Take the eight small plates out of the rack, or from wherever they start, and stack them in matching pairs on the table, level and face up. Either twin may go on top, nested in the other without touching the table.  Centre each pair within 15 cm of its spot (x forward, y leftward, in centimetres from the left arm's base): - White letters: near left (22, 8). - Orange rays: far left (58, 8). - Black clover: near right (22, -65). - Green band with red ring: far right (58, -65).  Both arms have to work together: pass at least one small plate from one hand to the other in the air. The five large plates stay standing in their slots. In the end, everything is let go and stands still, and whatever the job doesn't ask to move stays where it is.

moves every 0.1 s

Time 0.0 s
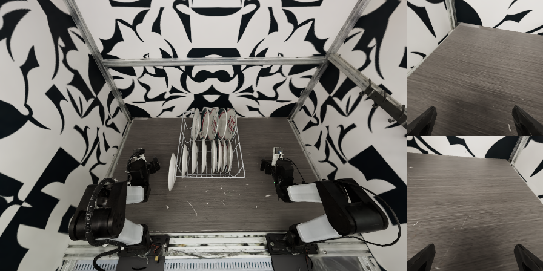C552 R594688357519544588598486486091 L423688354473541587595497531090

L504489498497503498500
L508478495493505497500
L515466491489509495500
L521460488485512493500
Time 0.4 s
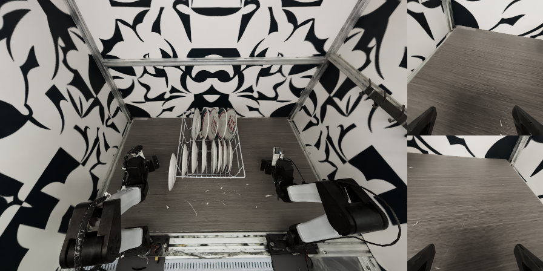C552 R594688357519544588598486486091 L425678354478543588596495527090

L526473480479514492460
L529488471474515491460
L530496465472515492462
L529494463473515492482
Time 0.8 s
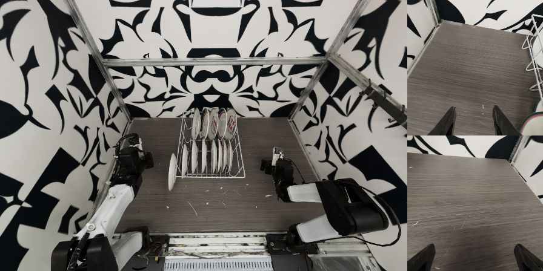C552 R594688357519544588598486486091 L431667349491557581598490517038

L528487463476515492491
L529482463478514492500
L529481461480514492500
L529480460481514493500
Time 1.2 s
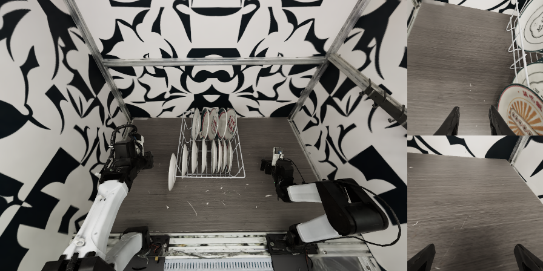C552 R594688357519544588598486486091 L438660341505571570599485508034

L528479460481514493500
L528476460482514493500
L528475460482514492500
L527478459481514492500
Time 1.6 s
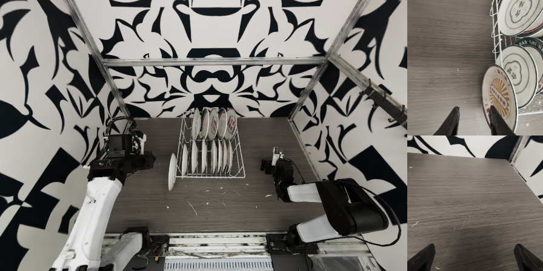C552 R594688357519544588598486486091 L445650333517579559598479499034

L528481458479515492500
L529481457478515491500
L529492464479514492500
L528503471482512492500
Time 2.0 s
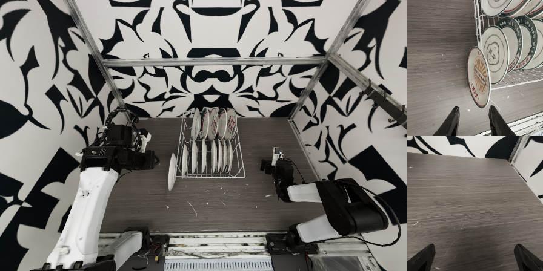C552 R594688357519544588598486486091 L452644326529586542596472492034

L522509477485510494500
L516509485490506496500
L511508491495504497500
L510507495497503498500
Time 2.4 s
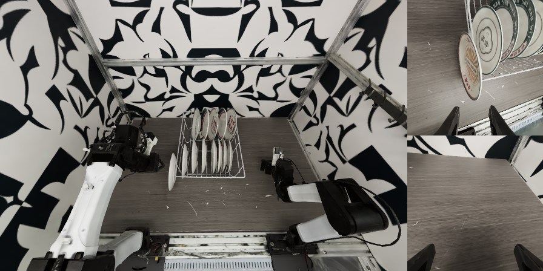C552 R594688357519544588598486486091 L456647323533588533594469489034

L508509496497502498500
L508508498498501498500
L507509499
L507509500
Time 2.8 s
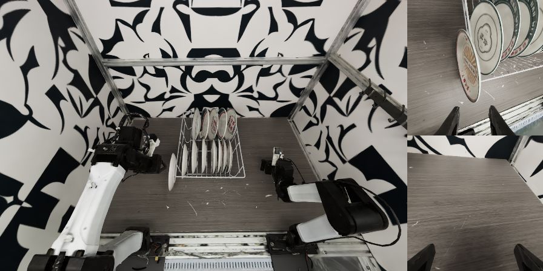C552 R594688357519544588598486486091 L458650323534588532594468488034

L505506499
L504504498
L503502497
L503502497
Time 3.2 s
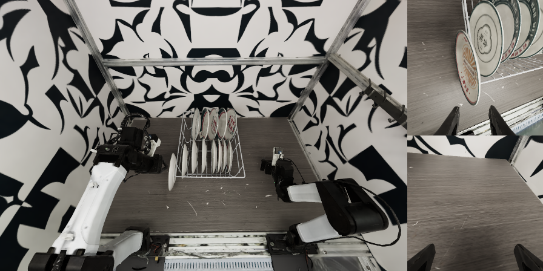C552 R594688357519544588598486486091 L458651324534588532594468488034

L502502496
L502502496
L502502496
L502501496
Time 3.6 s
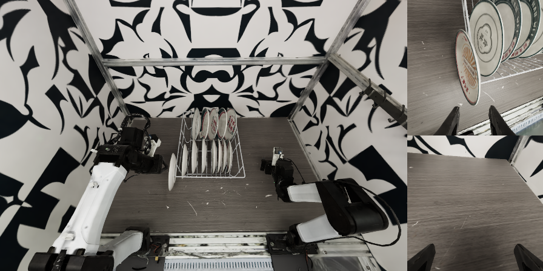C552 R594688357519544588598486486091 L459651324535588532594468488034

L502500497
L501500497
L501500498
hold
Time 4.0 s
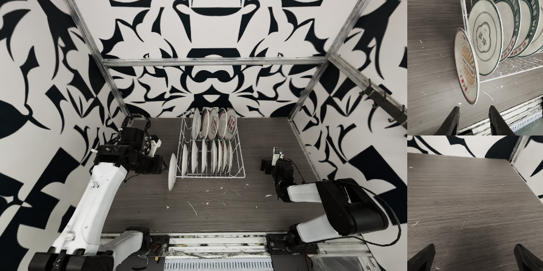C552 R594688357519544588598486486091 L459651323535588531594467488034

hold
hold
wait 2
L504506502
L508513503500501499500
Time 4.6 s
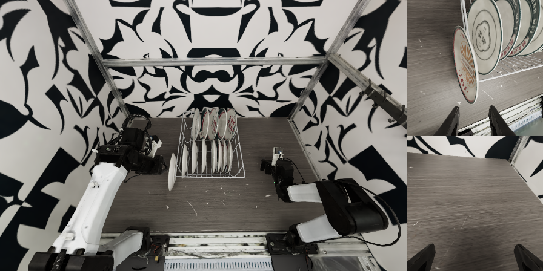C552 R594688357519544588598486486091 L460652322536589530593466488034

L511518506
L511519509502501498500
L511517513504500498500
L509515514504500499500
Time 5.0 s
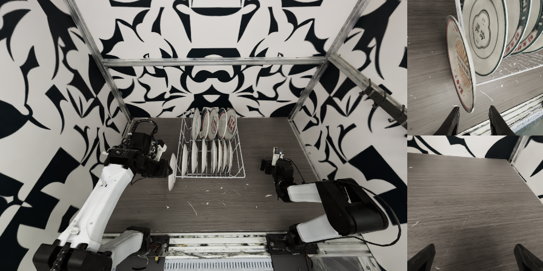C552 R594688357519544588598486486091 L463659322537589527593465487034

L507509513504499499500
L505507513504499499500
L503507512503499500500
L503508510
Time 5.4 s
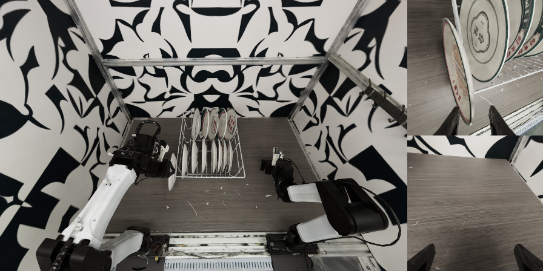C552 R594688357519544588598486486091 L465662324538588528592464486034

L503508509
L503508509
L503508509
L502508509
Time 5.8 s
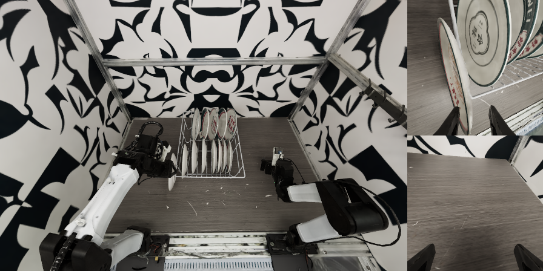C552 R594688357519544588598486486091 L467664325539588528592464486034

L500506508
L498503507502499501500
L498501507502499501500
L498501506
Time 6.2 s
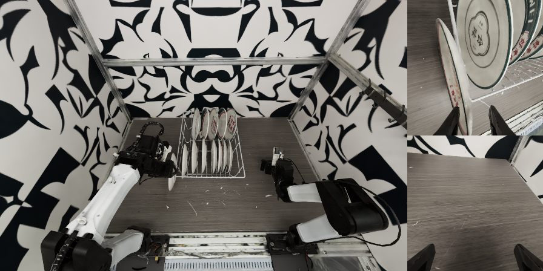C552 R594688357519544588598486486091 L467665326539588528592464486034

L498501506
L498501505
L498501504
L498501503
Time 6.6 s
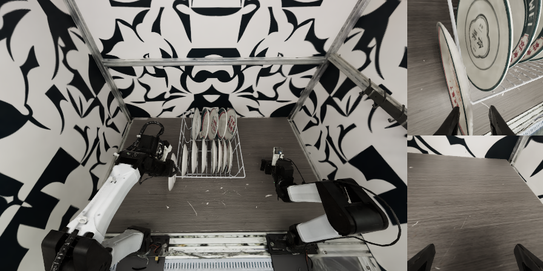C552 R594688357519544588598486486091 L467665327539587529592464486034

L498501502
L498501501
hold
hold
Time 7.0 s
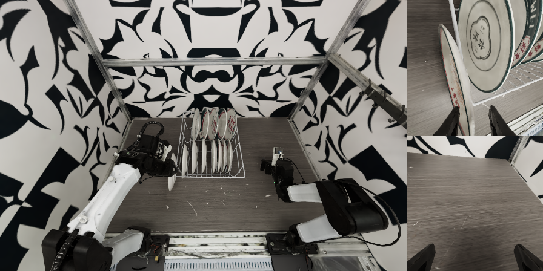C552 R594688357519544588598486486091 L467665327538588530592465486034

hold
L500501499500500500466
L500500499500500500466
L500500500500500500487
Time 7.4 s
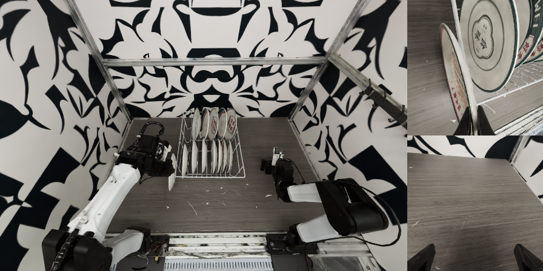C552 R594688357519544588598486486091 L466666327537588530593465487005

L502499500500500499495
L502499500500500499495
L501499500500500499495
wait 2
L498493500
L494487500
L491481500
L488475500
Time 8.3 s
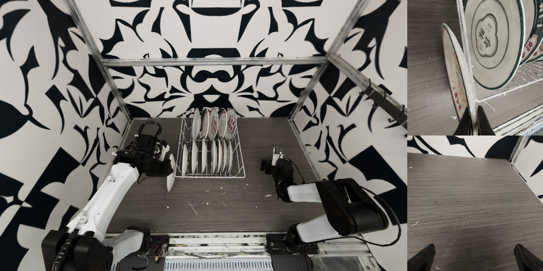C552 R594688357519544588598486486091 L464665326537589528593465490005

L487470505506505505495
L486467511510508509495
L483475517513511516495
L477485522515511520495
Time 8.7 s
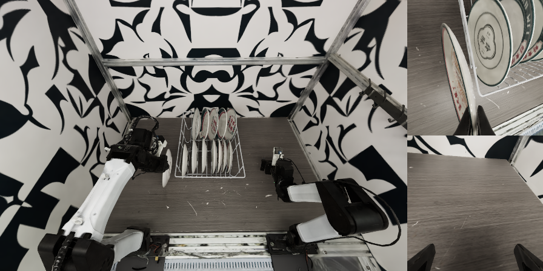C552 R594688357519544588598486486091 L460659328532590531595472483005

L472496526515511524495
L470499530517512525495
L468500535518512526495
L467502537519512527495
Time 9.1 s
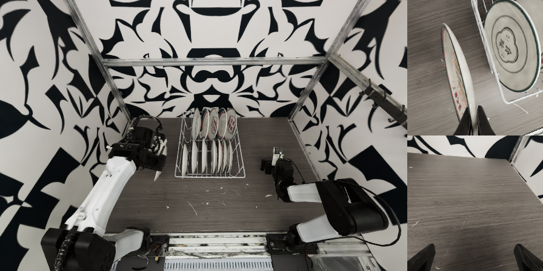C552 R594688357519544588598486486091 L453661334516591537595495471005

L466505538518512528495
L465506539517512528495
L464505542518512528495
L464503544519512528495
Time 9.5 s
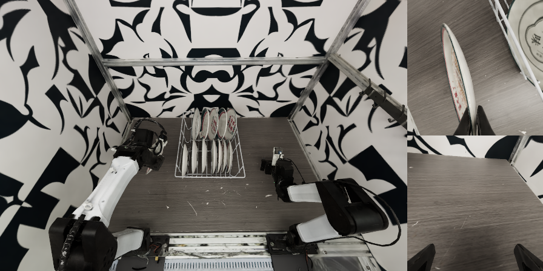C552 R594688357519544588598486486091 L445668341501590544590519460005

L465501545519512529495
L466498546520512529495
L466496547520511529495
L466494547521511529495
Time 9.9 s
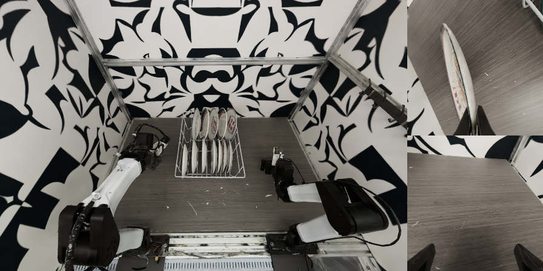C552 R594688357519544588598486486091 L437675349487584553577542451005

L466493547520511530495
L466492546520511530495
L466492546520511531495
L465493545519511531495
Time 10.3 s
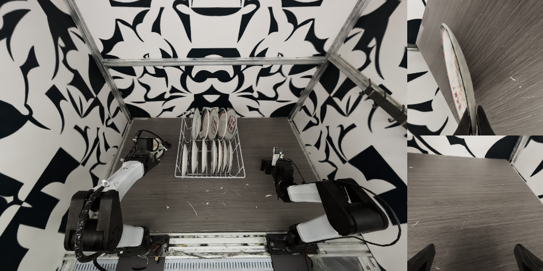C552 R594688357519544588598486486091 L429683357476575561557562446005

L466496543518511529495
L467499541517510528495
L472502537517509524495
L476504534517508522495
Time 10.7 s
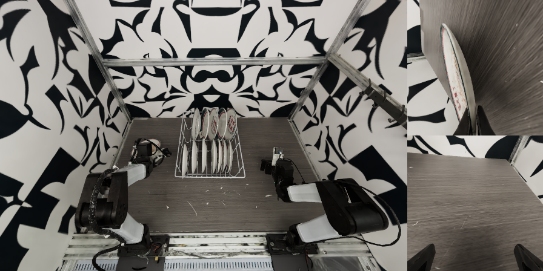C552 R594688357519544588598486486091 L422693363469567568536574443005

L483504530517506517495
L487511522513504512495
L491511515510502508495
L493514508506501505495
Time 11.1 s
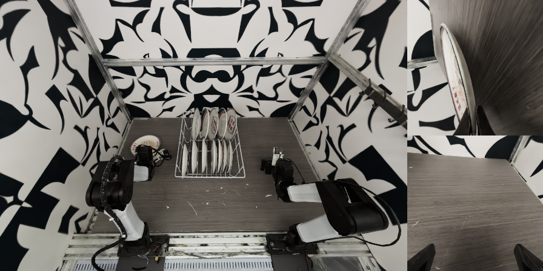C552 R594688357519544588598486486091 L418698369466555576525584451005

L495510503503500504495
L496507500
L497506498499500502521
L497505498498500502521
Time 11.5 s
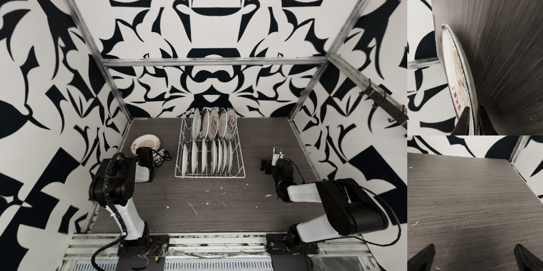C552 R594688357519544588598486486091 L418699370465552578524585453009

L497505498498500501516
L497502500
L497502500
L498501500
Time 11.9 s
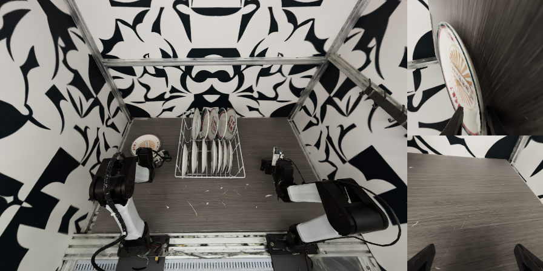C552 R594688357519544588598486486091 L418700369465553577523585452025

L502500493
L505499486
L507493480
L509487477
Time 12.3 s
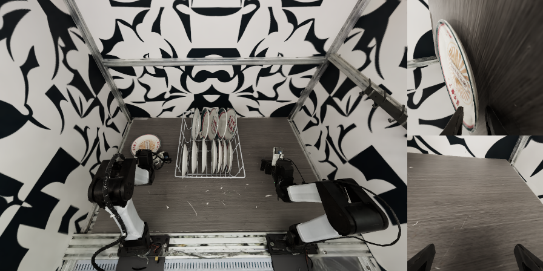C552 R594688357519544588598486486091 L418700366465553577523585452025

L509472480
L509458485500498498500
L512452489499494491500
L516457487496491484500
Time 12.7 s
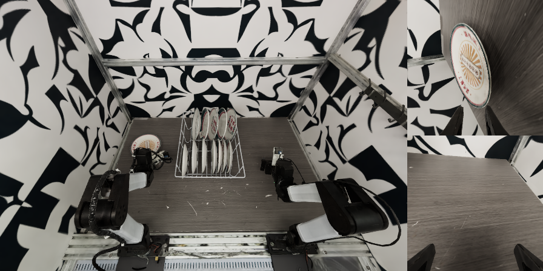C552 R594688357519544588598486486091 L422688361466554577526584452025

L521467487492489478500
L524475482490487475500
L526481477488486473500
L528482473487486473500
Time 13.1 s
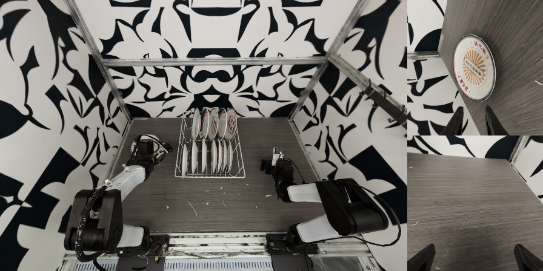C552 R594688357519544588598486486091 L428679359472566570547573450025

L529478472488486472493
L531474472489486472493
L532472471489485472495
L533471471489485472500
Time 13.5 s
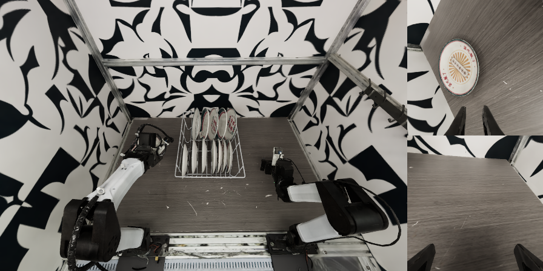C552 R594688357519544588598486486091 L437672354482578560569553451018

L534470469489485472500
L534469468489486473500
L535467467489486473500
L535465468488485473500
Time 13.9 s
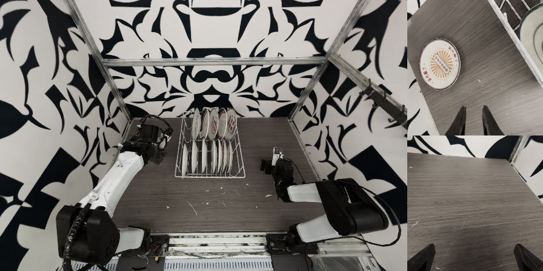C552 R594688357519544588598486486091 L447664349496586550585529457018

L535464468488485473500
L535464468488485473500
L535467467487485474500
L535468467486485474500
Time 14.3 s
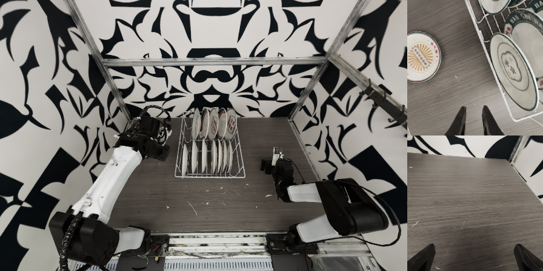C552 R594688357519544588598486486091 L457654343511589543594504467018

L535469469486486474500
L535471471485486474500
L533484478485487477500
L531495484486489480500
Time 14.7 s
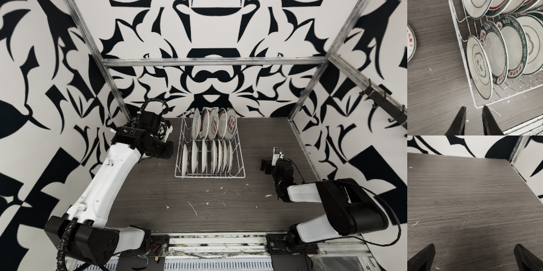C552 R594688357519544588598486486091 L466647338527589536596479480018

L524502488489492485500
L517504493493494490500
L512506495496497494500
L510508498497498497500
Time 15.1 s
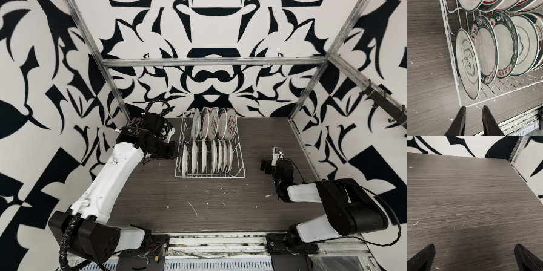C552 R594688357519544588598486486091 L471649337533589532594469487018

L508508499
L508507500
L507507500
L507507500
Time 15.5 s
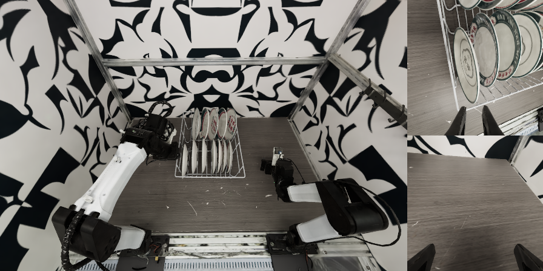C552 R594688357519544588598486486091 L472651338534589531594469488018

L506505500
L504503499
L503500498
L503500497
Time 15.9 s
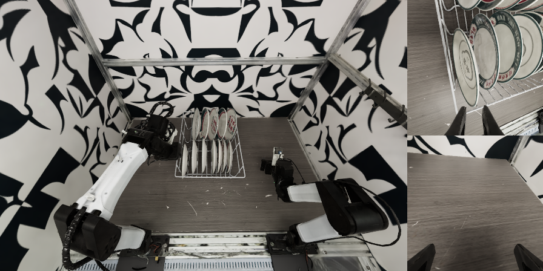C552 R594688357519544588598486486091 L473652338534589531594468488018

L503500496
L503500496
L502499496
L500499497
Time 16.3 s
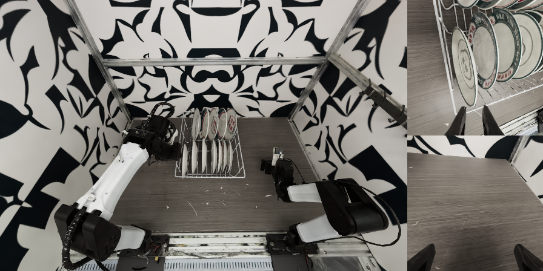C552 R594688357519544588598486486091 L474653338534589531594468488018

L500499498
L500498498
L500497498
L499498499
L499497499
L499497499
L499498499
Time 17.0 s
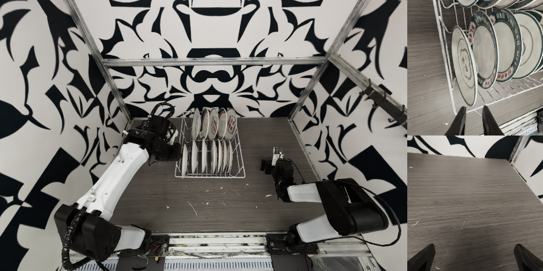C552 R594688357519544588598486486091 L474653338534589530594468489018

L499498499
hold
hold
hold
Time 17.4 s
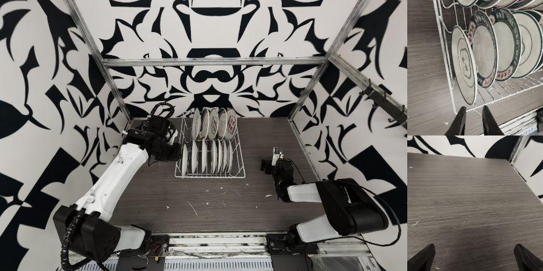C552 R594688357519544588598486486091 L474652337534589531594468488018

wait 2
L504508503
L507515506501501499500
L510522509
L511524511
L510518511
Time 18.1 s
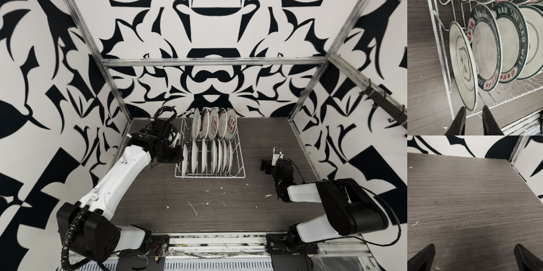C552 R594688357519544588598486486091 L475657338535589530594468487018

L509517512
L508517511
L508517510
L507517509
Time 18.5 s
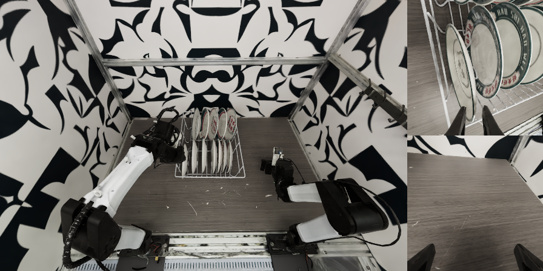C552 R594688357519544588598486486091 L477660339536588531593467487018

L506516509
L506516509
L506517508
L505516507
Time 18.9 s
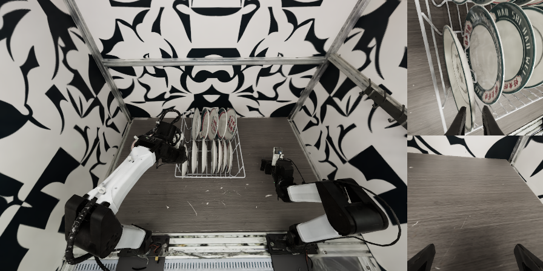C552 R594688357519544588598486486091 L479663341536588531593467486018

L503513506
L502511505
L502510505
L501510504
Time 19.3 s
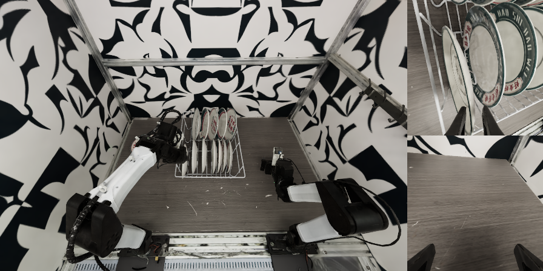C552 R594688357519544588598486486091 L479663341536588532593466486018

L501510503
L501509502
L500505502
L500501502
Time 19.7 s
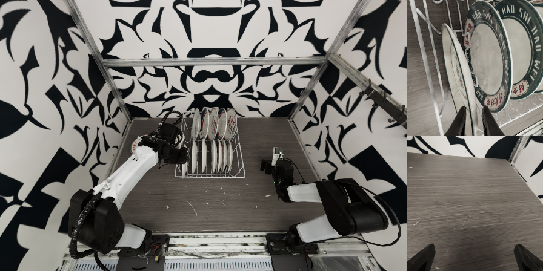C552 R594688357519544588598486486091 L479666342535588531594467487018

hold
hold
hold
hold
R502492500498499504500 L500499500500500499482
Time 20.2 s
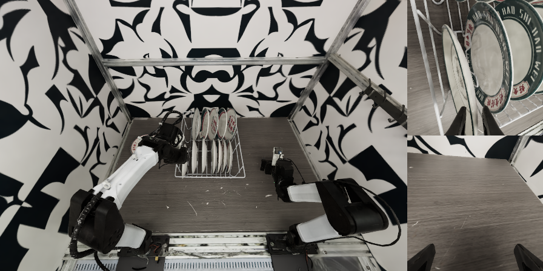C552 R594688357519544588598486486091 L479666342535588531594467487018

R503485500496498507500 L500499500500500499482
R503474499494497514500 L500500500499500500495
R501467500492496520500
R498472494488495525500 L498493502500501497500
